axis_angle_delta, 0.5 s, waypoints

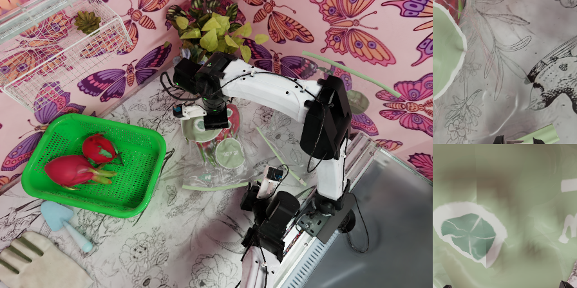R 412 -259 114, 9 -16 -98, 75 -64 17, 70. L 193 -201 39, 61 -53 -59, -78 -56 -29, 18. Camera 163 7 749, 27 -29 -92, -73 -69 1

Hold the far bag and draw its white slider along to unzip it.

right position: -0.1 -0.3 -0.5; rotation: -0.37 0.93 0.02 0.9
left position: -0.1 0.5 -0.2; rotation: 0.80 -0.22 -0.56 1.0; gripper: 3.4
